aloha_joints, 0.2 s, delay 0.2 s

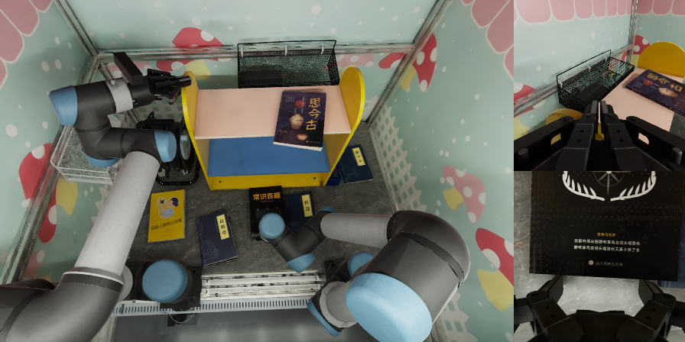R joints -141 -88 152 -158 -96 36, 168 -28 19, 13 -4 -99, 5 -100 4, 85. L joints -186 -106 114 -163 -135 19, 465 213 555, 56 -77 -29, -81 -58 -1, 4. Camera -103 46 1075, 48 -3 -88, -4 -100 1
[-3.255, -1.851, 1.984, -2.848, -2.350, 0.326, 0.05, -2.455, -1.544, 2.652, -2.754, -1.680, 0.634, 1.00]

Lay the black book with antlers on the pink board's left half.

[-3.253, -1.849, 1.988, -2.834, -2.348, 0.327, 0.04, -2.322, -1.538, 2.648, -2.812, -1.857, 0.749, 1.00]
